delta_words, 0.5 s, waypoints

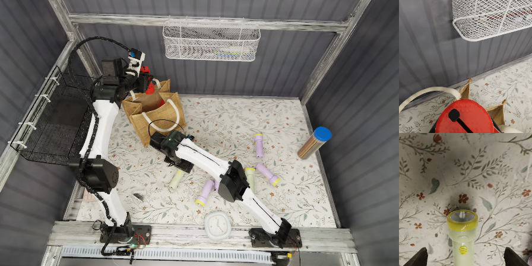R -74 883 381, 10 99 13, 89 -3 -46, 75. L -213 614 652, 40 45 80, 90 -1 -44, 36. Camera 968, 0 85 53, 100 0 0

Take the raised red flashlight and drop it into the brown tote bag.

R left 2 down 26 away 3 tipleft 1 open 1 L down 36 away 1 tipaway 0 close 36
